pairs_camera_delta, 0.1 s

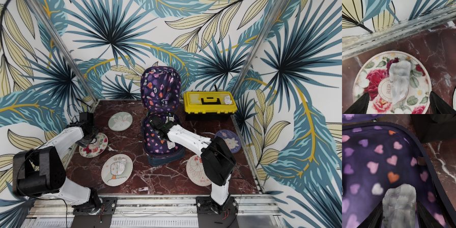R -2 109 792, 18 5 98, 98 11 -18, 49. L -516 148 792, -50 32 80, 37 -76 53, 83. Camera 799, 1 -62 -78

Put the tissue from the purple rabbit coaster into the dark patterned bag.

R: position x=+1 y=-6 z=-8 rotation rx=+0.0 ry=-0.3 rz=-0.4 grip=+11 | L: position x=-12 y=+11 z=+27 rotation rx=-2.6 ry=+1.2 rz=+0.0 grip=+1
